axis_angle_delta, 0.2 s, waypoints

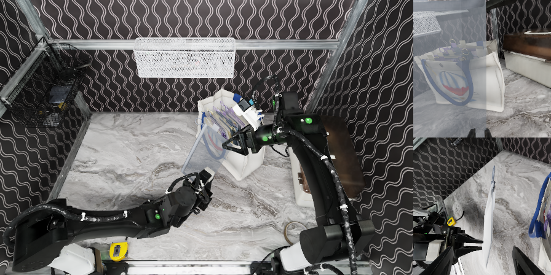R 302 -132 337, 22 83 -52, 77 -48 -43, 70. L 250 -65 193, 80 -54 -27, -59 -79 -18, 11. Camera -129 -55 885, 63 0 -78, 0 -100 0

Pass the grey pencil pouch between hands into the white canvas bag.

right position: 1.8 3.5 -2.1; rotation: -0.23 -0.24 -0.94 1.6; gripper: 7.0
left position: 0.1 0.0 -0.1; rotation: 0.86 0.44 0.28 0.5; gripper: 0.0
